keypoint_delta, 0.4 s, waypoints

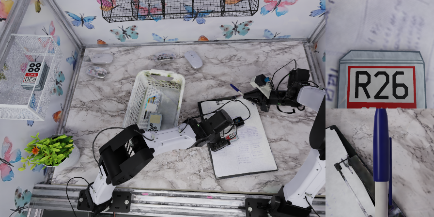R 259 798 405, -80 48 35, 44 7 90, 7. L 149 830 247, 51 84 17, 33 -1 -94, 57. Camera 854, -10 90 42, 99 11 0

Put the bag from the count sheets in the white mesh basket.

R488473588586594465578591452 L435376488506490570481483532
